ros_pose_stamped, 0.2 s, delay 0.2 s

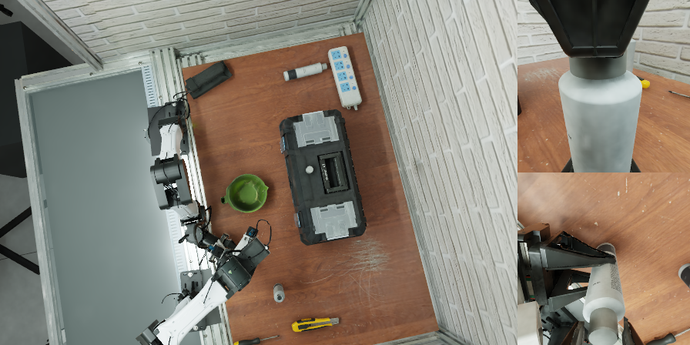R 177 -180 169, 0 0 -100, 85 -53 0, 30. L 175 -180 72, 81 -58 -2, -58 -81 0, 32. Camera 260 -65 1332, 1 13 -99, 99 -12 -1
right_pose: {position: {x: 0.1775, y: -0.1801, z: 0.1690}, orientation: {x: -0.873, y: -0.487, z: -0.001, w: 0.002}}
right_gripper: {position: 0.0302}
left_pose: {position: {x: 0.1755, y: -0.1797, z: 0.0723}, orientation: {x: 0.679, y: -0.218, z: 0.668, w: 0.212}}
left_gripper: {position: 0.0316}

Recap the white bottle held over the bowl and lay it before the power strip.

right_pose: {position: {x: 0.1765, y: -0.1806, z: 0.1687}, orientation: {x: -0.872, y: -0.489, z: 0.002, w: 0.001}}
right_gripper: {position: 0.0256}
left_pose: {position: {x: 0.1755, y: -0.1797, z: 0.0724}, orientation: {x: 0.679, y: -0.218, z: 0.669, w: 0.212}}
left_gripper: {position: 0.0000}
